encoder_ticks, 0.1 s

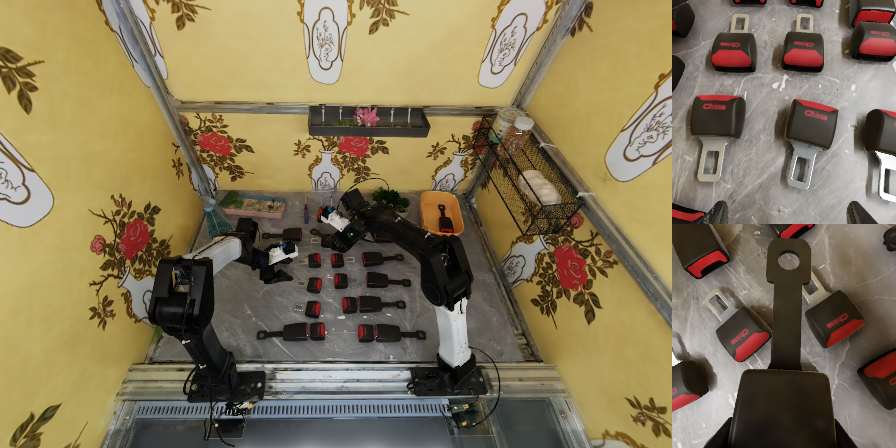R joints 31 120 100 -45 -16 -15, 409 -6 117, 21 44 -88, 79 -61 -11, 50. L joints -5 102 62 -40 45 74, 323 157 91, 6 -72 -69, -99 -10 2, 67. Camera -137 26 899, 63 -3 -78, -3 -100 1
2405,3411,3187,1538,1869,1873,50,1990,3206,2754,1594,2564,2885,67

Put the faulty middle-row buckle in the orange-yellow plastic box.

2362,3351,3154,1559,1881,1901,30,1923,3187,2744,1667,2534,2783,68
